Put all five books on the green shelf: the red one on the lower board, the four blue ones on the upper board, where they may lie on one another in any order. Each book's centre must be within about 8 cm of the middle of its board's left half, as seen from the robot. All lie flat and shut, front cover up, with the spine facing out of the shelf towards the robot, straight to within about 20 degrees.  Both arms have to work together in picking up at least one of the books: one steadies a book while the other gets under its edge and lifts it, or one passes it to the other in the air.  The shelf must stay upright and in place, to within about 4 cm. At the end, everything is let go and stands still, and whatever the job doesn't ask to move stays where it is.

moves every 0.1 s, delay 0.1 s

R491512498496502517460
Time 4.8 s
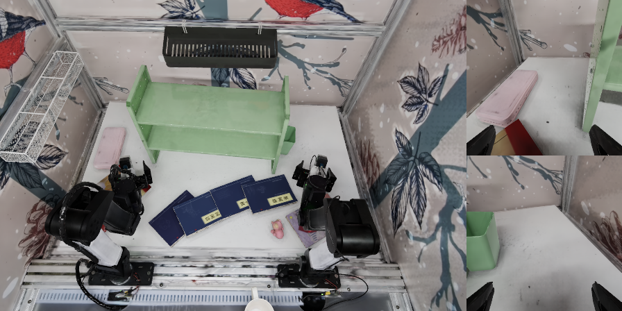C557 R577719377530523593595499469092 L406720377475516596597508524092

R482524495493505533460
R467527486491507548460
R455524480490508556460
R446522470487508559460
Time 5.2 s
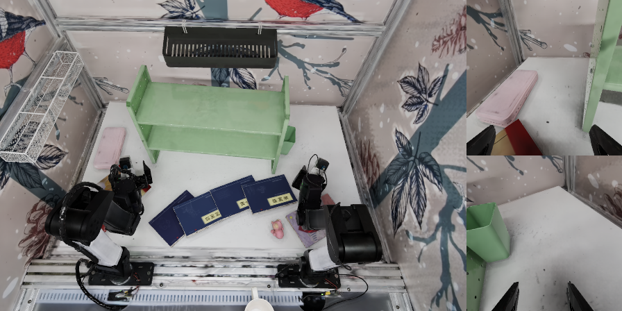C557 R572723375523536590591525467034 L406720377475516596597508524092

R442524464483509559476
R438525463478510558493
R436523466473511556500
R441517479472515549500
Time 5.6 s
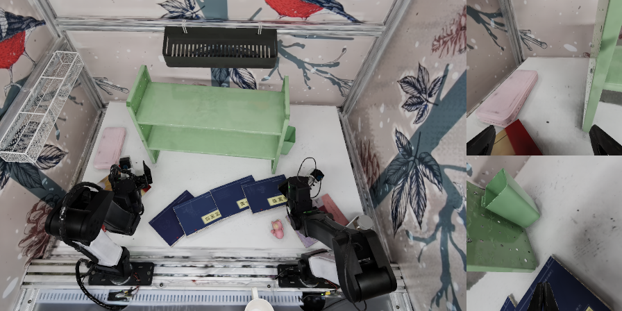C557 R554726367501554584563565458000 L406720377475516596597508524092

R446511490472518543500
R459513505474523532500
R470518514476525523500
R481521521481524512500
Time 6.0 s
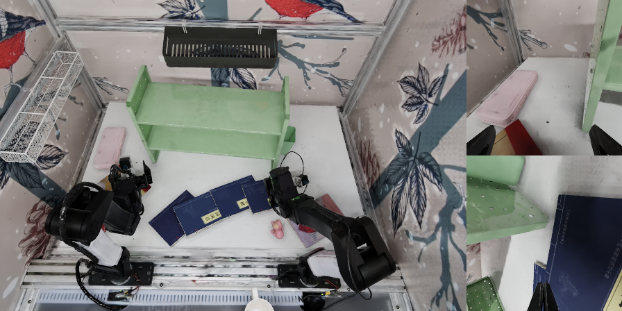C557 R538729368487570571527571435000 L406720377475516596597508524092

R488520524485522505500
R494512516492514501500
R500504508496507499500
R504500499499504498500
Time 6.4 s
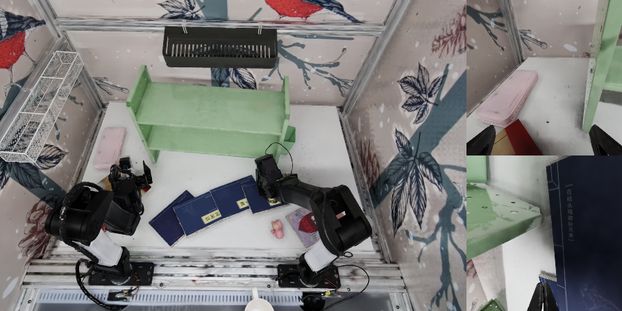C557 R533735375491578562510562422000 L406720377475516596597508524092

R504499499499502497500
R503499500499502497500
R503499500500502497500
R503498500500502497500
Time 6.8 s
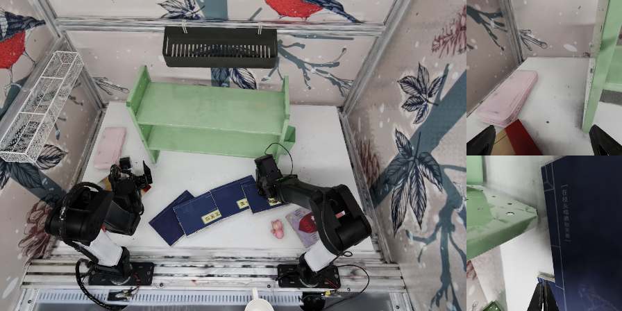C557 R533735375492579561508562422000 L406720377475516596597508524092

R502498501
R502498501
R501499501
hold
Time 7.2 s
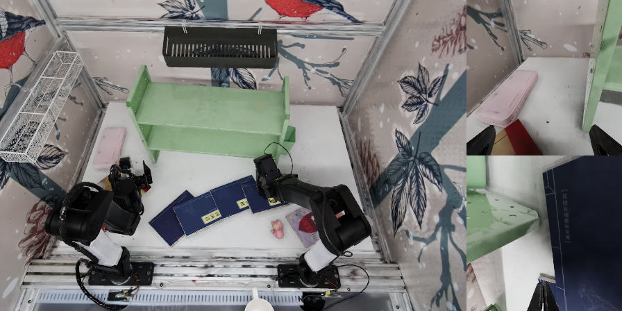C557 R533735375494579561508561422000 L406720377475516596597508524092

hold
hold
hold
R496502507 L500500500500500500468
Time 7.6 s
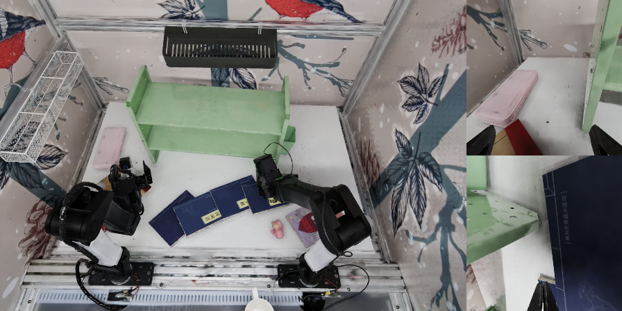C557 R534735375495579561508561421000 L406720377475516596597508524092

R492504514501499501500 L500500500500500500468
R490509519 L500500500500500500483
R490512519
R493516515
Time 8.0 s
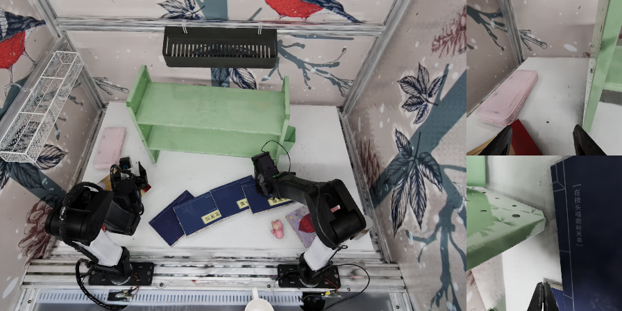C557 R532737378495579561509561421000 L406720377475516596597508524061

R495517511502499502500
R498515504502499502500 L501504500498501500500
R501512499 L501507499496501501500
R507509483 L522519500488510503500
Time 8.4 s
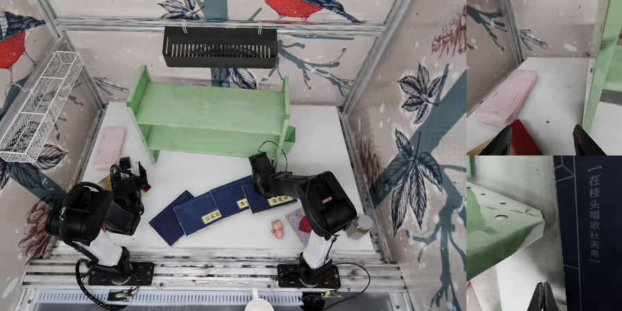C557 R530741381495579561508561422000 L406720377475516595597508524061

R511509469 L542529501481518504500
R513506462499499500500 L569533501476528506500
R513505459 L584535499472535506500
R510503471496499498500 L591533494470538507500
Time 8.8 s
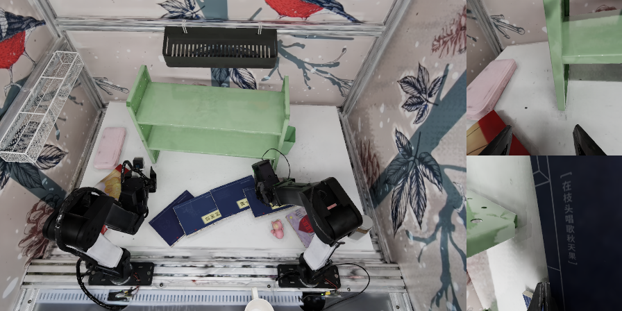C557 R533742374494578563509563423000 L420726377492531595599514504061

R508500481495500498500 L592533487468539508500
R507493488495500498500 L592530480468539509500
R506486490495500498500 L590527473467539510500
R504479482495495498500 L587524467466538511500
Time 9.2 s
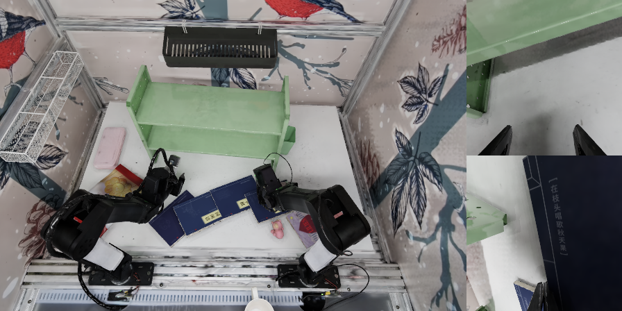C557 R534741369494579561509561421000 L450731377526553581591516461061

R501474475495490498500 L584524463465537513500
R510477460495473498500 L581522460466535514500
R520482449494457497500 L579518458467533514500
R532491445497452496500 L579514458469531513500
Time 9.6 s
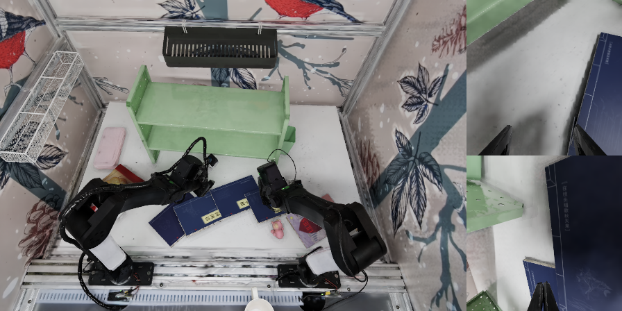C557 R536730364488579560519561423000 L481732372545574550568508427061

R535498443500451495500 L579511459471529512500
R524503445503453497500 L576510464475526510500
R516504449507455499500 L573510469478523508500
R507507455508460503500 L561511477480518505500
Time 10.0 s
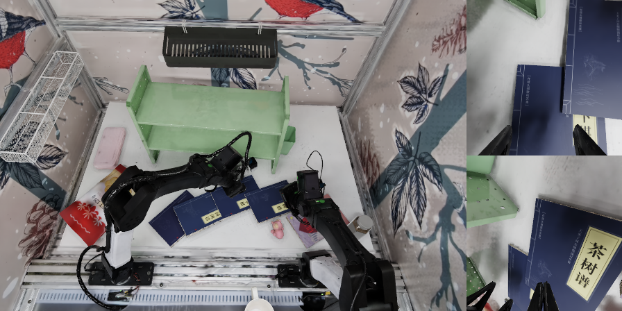C557 R551725352473578556545562436000 L512732366549585519543495410061

R500509458508465506500 L552512483482514502500
R493513462505470509500 L539513489484510500500
R488515465503475511500 L534513495486508498500
R486516470499481512500 L520511497490505499500
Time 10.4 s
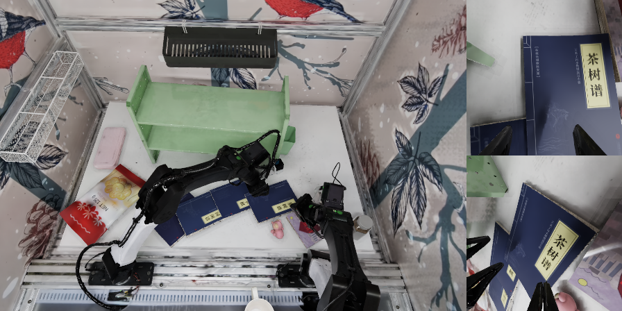C557 R557728342458575551557566451000 L532733364551586501530484406061

R486516475497487511500 L510509497493503500500
R486510482498491509500 L500507494495502501500
R487504488500494507500 L500505495496502501500
R489499493502495506500 L500505496497502501500
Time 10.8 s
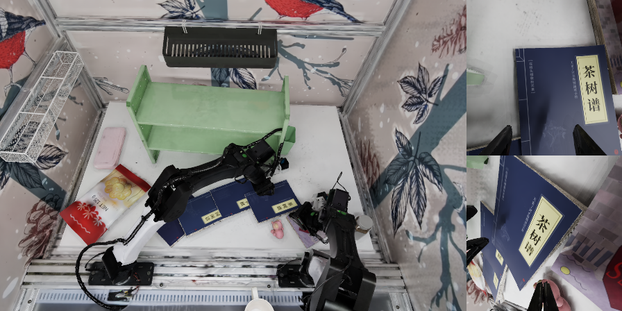C557 R556733337449575543558567453000 L536735365552585497528479406061

R491499494502496506500 L500505497497502501500
R491499495502497506500 L500505497497502500500
R492500495501497506500 L500506497497502500500
R493500495501498505500 L499506497497501501500
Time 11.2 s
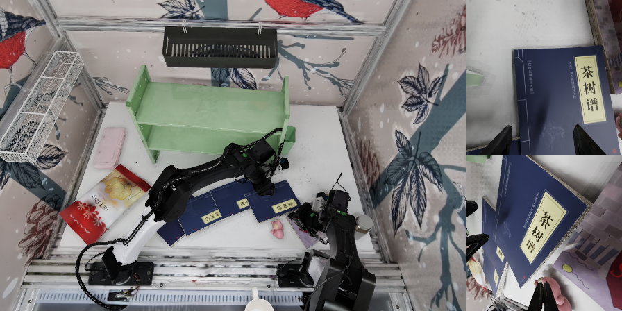C557 R556733336447573543558568455000 L536735365552585496527479406061

R495500497501499503500 L499505498
R497500498 L499502500
hold
L500498501
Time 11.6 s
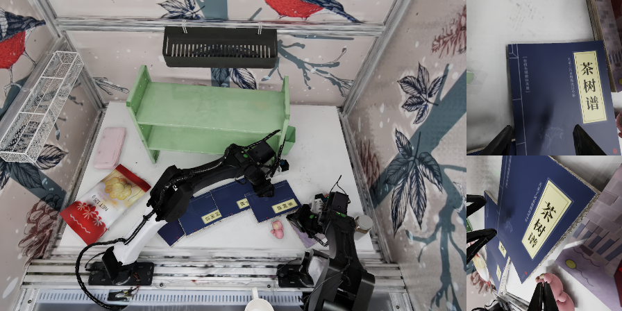C557 R554733335444571543556570456000 L536736364551586493527477406061

L500498501
hold
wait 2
R509503508501499499500 L503501506501493499514
R517505516503498498500 L506503510501486499514
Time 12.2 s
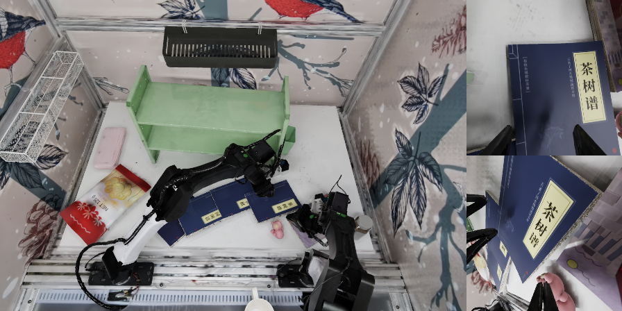C557 R554733335444571543556571457000 L536736364551585493527476407064

R517510519504499498500 L507509509501487499508
R513511521505500498500 L505515505502491499500
R507510520508500497500 L502521502501495500500
R504513516506500498500 L501523500501497501500
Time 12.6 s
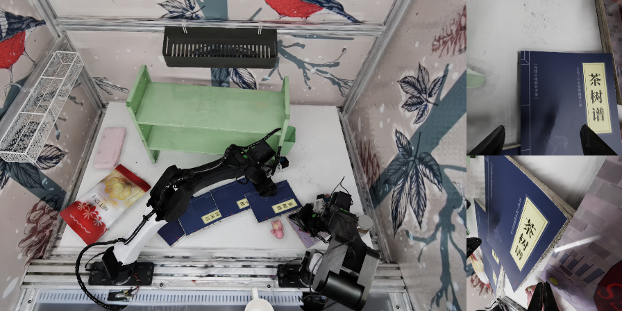C557 R558738338444571542555570454000 L537738366553585498534476409074

R500515510 L502519500
R498513509 L502520499
R498509507501500500500 L501519498
R499507506 L501516497500498502500
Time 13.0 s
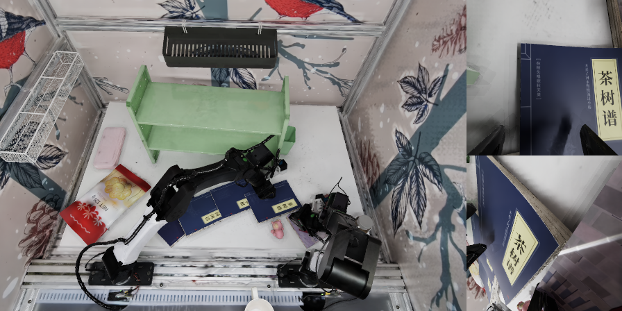C557 R558742340444570543555571457000 L537742366553585498535476409074

R500507502 L501512498
R500507500 L501510498
R501507499497501498500 L501509498
R501507498497501498500 L501508498
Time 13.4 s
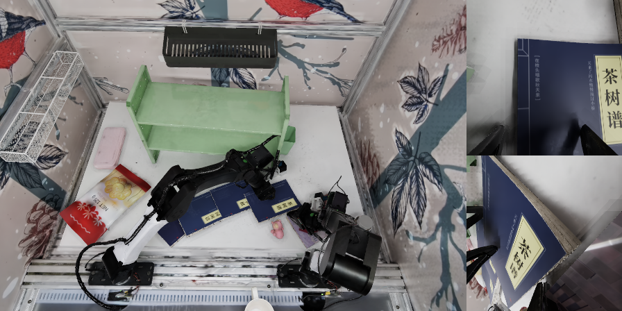C557 R557742341443569545554573458000 L537743366553585498535476409074

R502506498496501498500 L501508498
R502506497496501498500 L501508498
R502506497497501498500 L501508497
R502505497497501498500 L501507497
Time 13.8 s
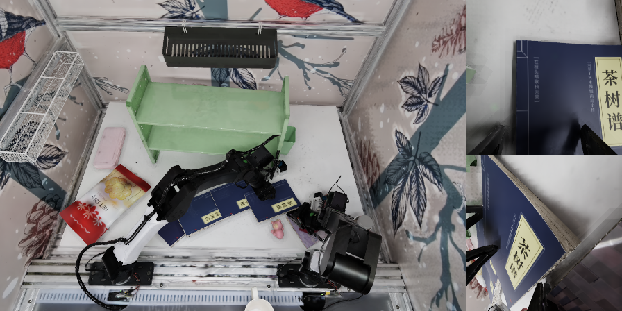C557 R557742342442568545554573458000 L537743366553585499536477410074

R502505497497500498500 L499506497
R502505497497500498500 L498506498
R502504497498500498500 L497506498
R502504497498500498500 L496506497
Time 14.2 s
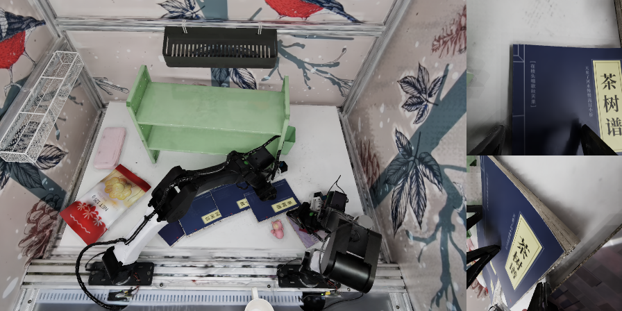C557 R557742342442568545554573458000 L538744366553585500536478410074

R502504497498501498500 L496506498
R502504497498501498500 L496506498
R502504497498501498500 L496506497
R502504497 L496505497
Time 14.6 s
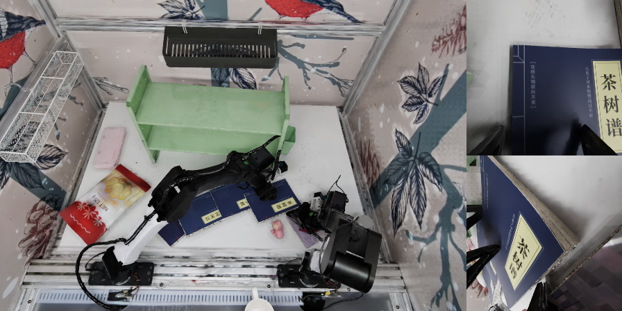C557 R557742342442568544554573458000 L538744366554584501536478410074

R502504497 L496505497
R502504497 L496505498
R503504498 L499502493
R503504499 L501500488499499502500
R503504499 L504499485499500501500
R503504499 L506497482499500500500
R503504499 L505497478497502500500
R503504499 L503498476496503501500
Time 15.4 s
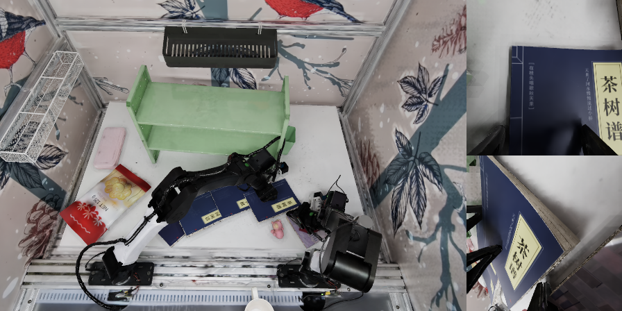C557 R557742342442568544554573458000 L539744365553585504538480410074

R503504499 L499495478494503503500
R503504499 L495493479493503504500
R503504499 L495489482493503503500
R503504499 L495486484494503503500
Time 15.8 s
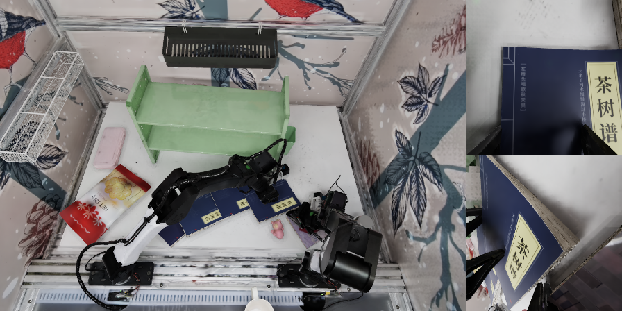C557 R557742342442568544554573458000 L539744364553585504538481409074

R503504499 L496483487494503502500
R503504499 L498479490495502500500
R503504499 L500479491496502499500
R503504499 L503479493497502498500
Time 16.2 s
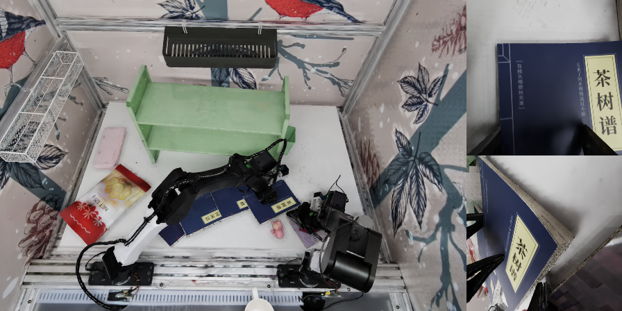C557 R557742342442568544554573458000 L537744363550587502538480410074

R503504499 L503480493497502497500
R503504499 L504480494498502497500
R503504499 L505479494498502496500
R503504499 L505479495498502496500
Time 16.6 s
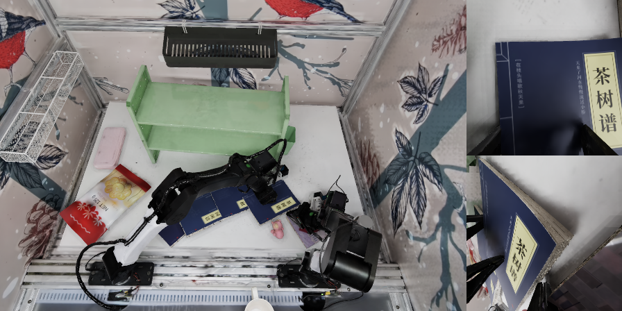C557 R557742342442568544554573458000 L537744362549587501539480410074

R503504499 L505480495498502496500
R503504499 L506480496499502496500
R503504499 L508481497500502495500
R503504499 L509482498501502494500
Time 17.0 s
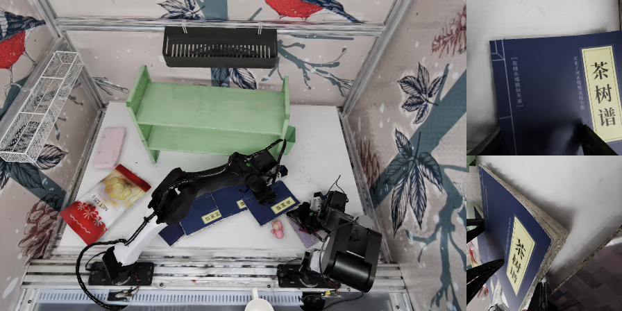C557 R557742342442568544554573458000 L535744361546589499539478411074

R503504499 L510482500501502494500
R503504499 L511483500502502494500
R503504499 L511485500502502494500
R503504499 L510488500502502495500
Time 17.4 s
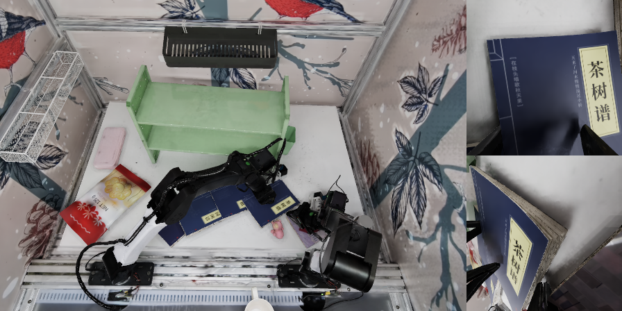C557 R557742342442568544554573458000 L535742361547588498539477411075

R503504499 L509492500502502495500
R503504499 L508496500501502496500
R503504499 L506499498
R503504499 L504502497
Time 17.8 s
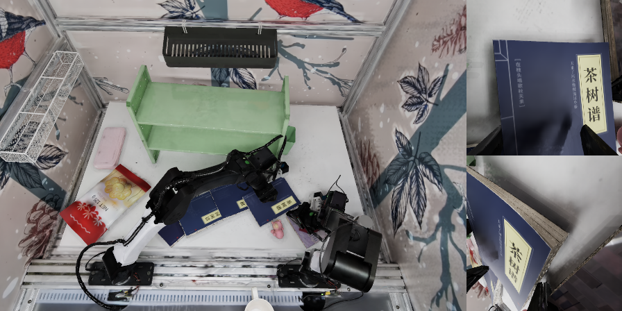C557 R557742342442568544554573458000 L537739362550586500538478410075

R503504499 L502503496
R503504499 L501504495
R503504499 L500504495
R503504499 L500505495
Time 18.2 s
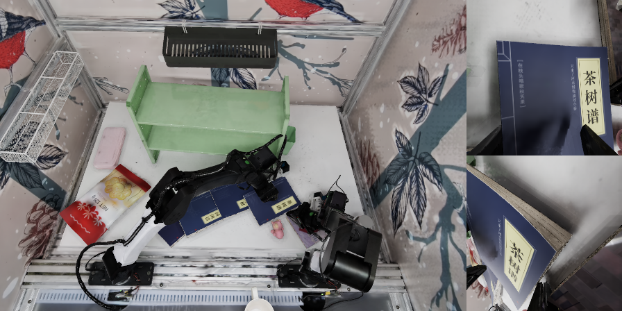C557 R557742342442568544554573458000 L538738362551586500537478410075

R503504499 L500504496
R503504499 L500504495
R503504499 L500504496
R503504499 L500504496
R503504498499501497500 L500504491496502501500
R503505498498501497500 L499504486494502500500
R503505498498501497500 L499499484493502500500
R503505498498501497500 L499494482492502500500
R503505498498500497500 L500487480491502500500
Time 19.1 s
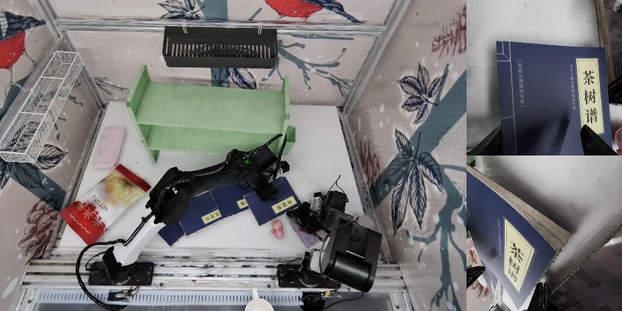C557 R557742342442568544554573458000 L538738362552585499537477410075

R503505498498500497500 L500480477490502500500
R503505498499500497500 L503474476490502499500
R503505498499500497500 L503473476490501499500
R503505498499500497500 L503474476489501499500
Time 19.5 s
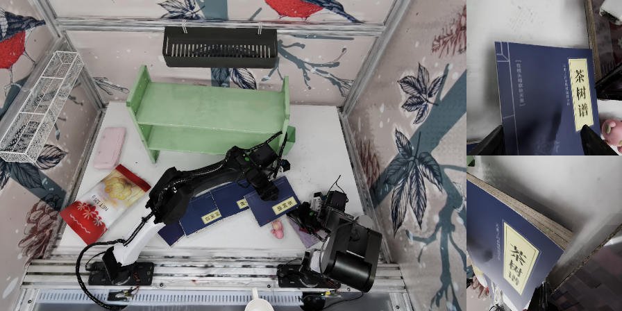C557 R557742342442569544554573457000 L538735361552585496536474410075

R503505498499500497500 L503477475488500499500
R503505498499500497500 L502482476487500499500
R503505498499500497500 L500488477487499500500
R503505498499500497500 L498494482489498502500
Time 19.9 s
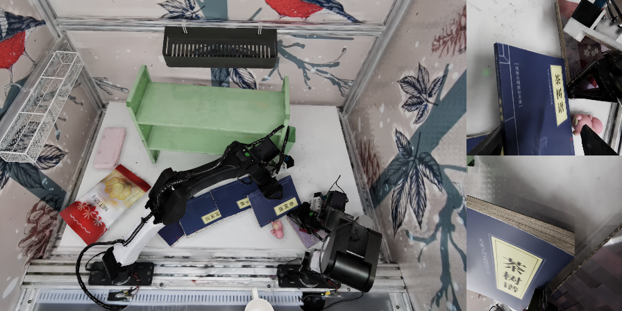C557 R557742342442569544554573457000 L541725354558580485530462413075

R503505498499500497500 L492495501494494504500
R503505498 L491495521500489504500
R503505498 L491498531504487503500
R503504497 L492504532506486504500
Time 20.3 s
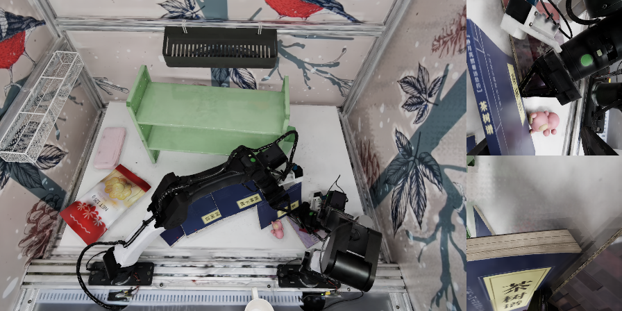C557 R557742342442569544554573458000 L546720342559574470521450416075

R502504496 L493507533507486504500
R502503496499500499500 L491511533508485505500
R502502495 L489516531509485507500
R502502495 L486516530509486508500
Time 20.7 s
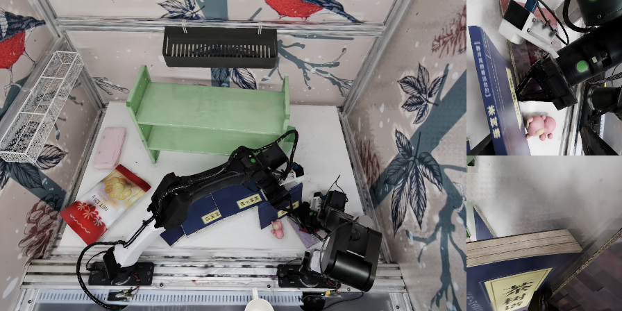C557 R557742342442569544554573458000 L547720342561572469521447418075

R501502495 L486513531510487508500
R501502494 L486508535511486507500
R501502494 L485506538511486507500
R501502495 L485506539511486507500
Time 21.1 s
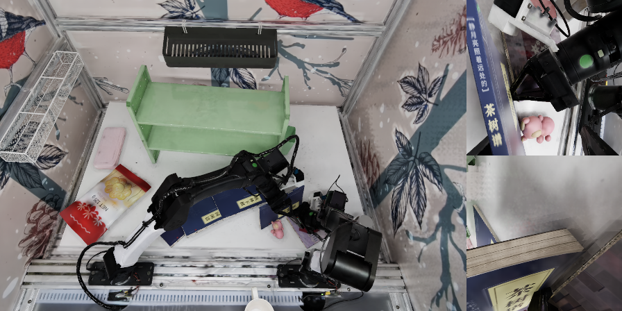C557 R557742342442569544554573458000 L547723339560573468522446419075

R501502494 L485506539511486507500
R501502495 L485505539511486507500
R500502495 L484506539511486507500
R500502496 L486506536511488507500
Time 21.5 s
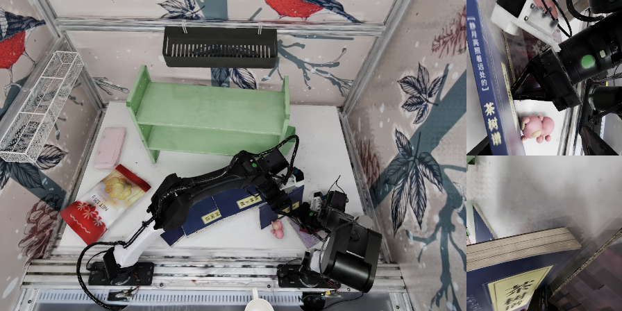C557 R557742342442569544555572459000 L547723340561573469523446419075

R500502497 L488507533510489506500
R499502497 L490508527509491506500
R499502497 L494507518508494505500
R499502497 L497505510506496504500
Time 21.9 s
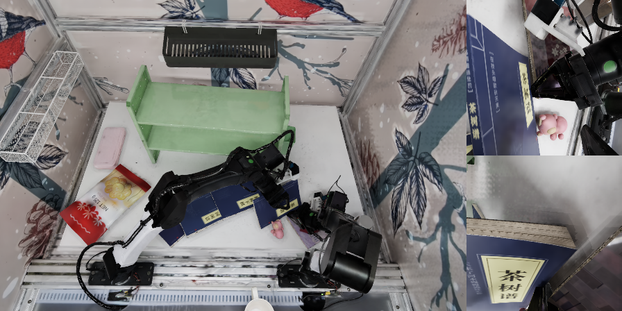C557 R557742341443569544555572459000 L544723346560576477531451418075

R499502497 L498503505505498502500
R499502497 L499501503503499501500
R499502497
R499502497
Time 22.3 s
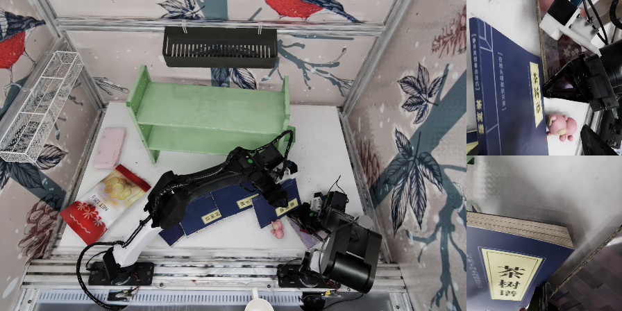C557 R557742341443569544555572459000 L543724348559579482535456417075

R499502497
R499502497 L501499499
R499502497
R499502497
R499502497
R499502497
R499502498
R499502498
R499502498 L501499499500501500460
R499502497 L501499499500501500460
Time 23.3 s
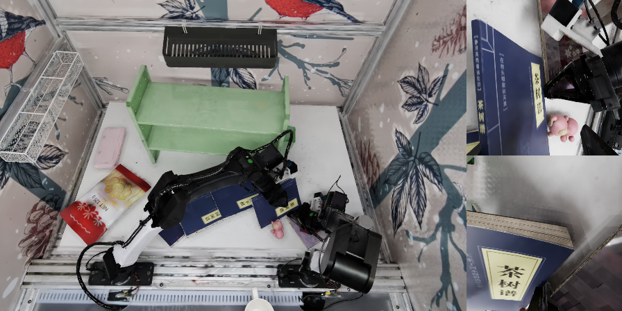C557 R557742341443569544555572458000 L543724349559579483535456417066

R499502498 L501499499500500500460
R499502497 L500499499500500500464
R499502498 L501499499500500500473
R499502498 L501499497499502499494
